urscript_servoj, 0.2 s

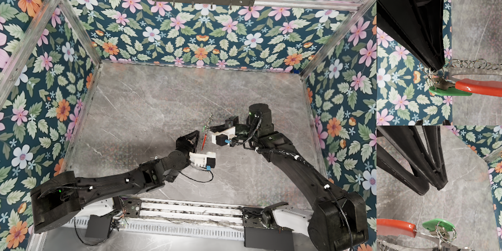R joints 21 80 50 -8 -47 -77, 295 -62 197, 22 87 -45, 76 14 64, 1. L joints -62 79 34 29 -34 75, 263 3 204, 86 -46 -23, -25 2 -97, 16. Camera -2 16 884, 41 2 -91, 7 -100 0
servoj([0.3651, 1.3951, 0.8670, -0.1472, -0.8143, -1.3361]) # right
rq_move(252) # right
servoj([-1.0747, 1.3718, 0.5897, 0.5110, -0.5936, 1.3126]) # left
rq_move(211) # left

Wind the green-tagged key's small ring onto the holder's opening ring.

rq_move(255) # right
rq_move(208) # left
